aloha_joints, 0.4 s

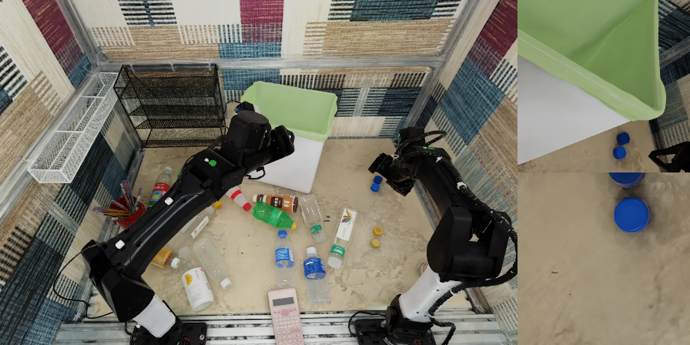R joints -8 98 83 -48 -2 33, 418 -358 155, 44 -3 -90, -60 -75 -27, 87. L joints -42 91 101 -34 -8 -48, 370 0 382, 75 -51 -43, -15 -76 64, 73. Camera -119 49 868, 63 0 -78, -2 -100 -2
[-0.740, 1.588, 1.757, -0.600, -0.135, -0.839, 0.79, -0.140, 1.713, 1.451, -0.832, -0.043, 0.582, 0.93]

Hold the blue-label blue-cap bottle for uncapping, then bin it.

[-0.855, 1.701, 1.925, -1.040, -0.175, -0.952, 0.79, -0.068, 1.428, 1.184, -0.695, -0.083, 0.803, 0.94]
